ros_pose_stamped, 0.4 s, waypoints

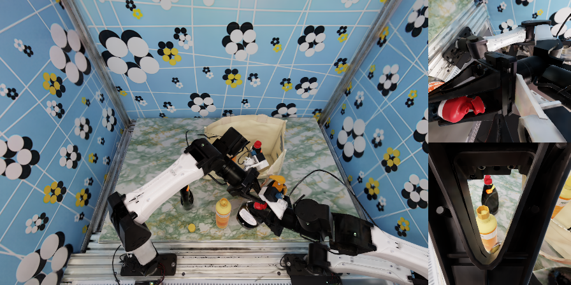R 126 -74 266, 51 73 -46, 82 -57 0, 32. L 121 -73 337, -51 -75 -43, -25 -34 90, 0. Camera -112 63 898, 62 0 -79, 0 -100 0
right_pose: {position: {x: 0.1265, y: -0.0740, z: 0.2655}, orientation: {x: -0.758, y: -0.394, z: -0.460, w: 0.242}}
right_gripper: {position: 0.0318}
left_pose: {position: {x: 0.1212, y: -0.0730, z: 0.3367}, orientation: {x: 0.805, y: -0.255, z: -0.153, w: 0.513}}
left_gripper: {position: 0.0000}

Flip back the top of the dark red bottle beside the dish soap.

right_pose: {position: {x: 0.1253, y: -0.0759, z: 0.2618}, orientation: {x: -0.759, y: -0.399, z: -0.457, w: 0.236}}
right_gripper: {position: 0.0000}
left_pose: {position: {x: 0.1387, y: -0.0578, z: 0.3144}, orientation: {x: 0.811, y: -0.249, z: -0.166, w: 0.502}}
